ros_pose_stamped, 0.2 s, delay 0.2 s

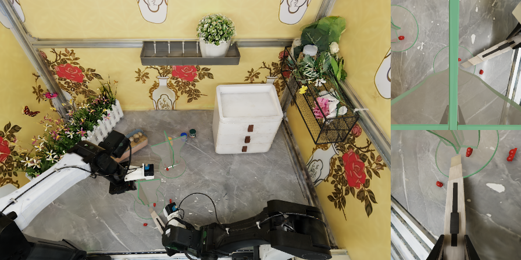R 93 16 48, 36 56 -75, 48 -80 -36, 25. L 223 133 161, 3 -31 -95, -99 -10 0, 5. Camera -138 -71 894, 64 -2 -76, -2 -100 1
right_pose: {position: {x: 0.0934, y: 0.0158, z: 0.0476}, orientation: {x: -0.915, y: -0.194, z: -0.250, w: 0.252}}
right_gripper: {position: 0.0246}
left_pose: {position: {x: 0.2234, y: 0.1327, z: 0.1608}, orientation: {x: 0.734, y: -0.661, z: 0.119, w: 0.106}}
left_gripper: {position: 0.0046}

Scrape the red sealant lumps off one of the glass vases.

right_pose: {position: {x: 0.0920, y: 0.0142, z: 0.0462}, orientation: {x: -0.916, y: -0.196, z: -0.245, w: 0.249}}
right_gripper: {position: 0.0000}
left_pose: {position: {x: 0.2225, y: 0.1338, z: 0.1579}, orientation: {x: 0.735, y: -0.661, z: 0.111, w: 0.106}}
left_gripper: {position: 0.0000}
